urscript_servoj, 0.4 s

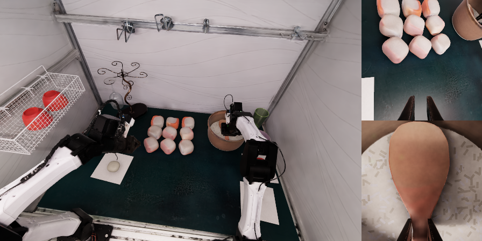R joints 2 132 114 -50 -2 -2, 541 -287 73, 38 4 -92, 7 -100 -1, 19. L joints -22 68 62 -40 9 -21, 302 152 221, 57 -41 -71, -21 -91 36, 17. Camera -91 -58 804, 69 4 -72, 10 -99 4
servoj([0.0273, 2.2953, 1.9959, -0.8765, -0.0385, -0.0313]) # right
rq_move(204) # right
servoj([-0.3884, 1.1851, 1.0871, -0.7015, 0.1579, -0.3654]) # left
rq_move(209) # left

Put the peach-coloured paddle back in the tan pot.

servoj([0.0268, 2.2951, 1.9836, -0.8410, -0.0125, -0.0151]) # right
rq_move(222) # right
rq_move(212) # left
